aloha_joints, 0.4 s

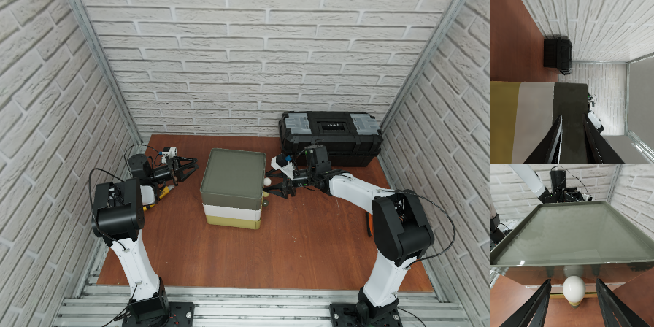R joints 20 106 70 -6 -57 -36, 378 -26 178, 10 93 -36, 99 -12 -2, 60. L joints 14 116 57 57 78 -90, 447 243 185, 42 -91 -1, 3 1 100, 30. Camera -122 59 880, 64 0 -77, 1 -100 1
[0.238, 2.026, 0.995, 0.996, 1.369, -1.563, 0.33, 0.343, 1.847, 1.216, -0.102, -1.003, -0.631, 0.66]

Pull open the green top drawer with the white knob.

[0.238, 2.026, 0.995, 0.996, 1.369, -1.563, 0.33, 0.343, 1.851, 1.216, -0.093, -1.003, -0.628, 0.61]
